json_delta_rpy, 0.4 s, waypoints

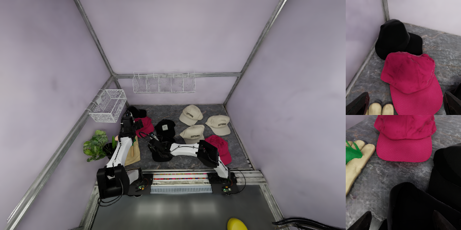R 253 211 81, 62 48 -63, 60 -80 -1, 80. L 373 370 189, 80 22 -56, 29 -96 4, 91. Camera -104 60 872, 63 -1 -77, -2 -100 0

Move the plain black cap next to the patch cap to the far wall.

{"right": {"position": {"x": -11.7, "y": -7.6, "z": -33.6}, "rotation": {"roll": -2.3, "pitch": 1.3, "yaw": -0.1}, "grip": 0.89}, "left": {"position": {"x": -0.2, "y": -0.1, "z": 0.1}, "rotation": {"roll": 0.1, "pitch": -0.1, "yaw": 0.0}}}
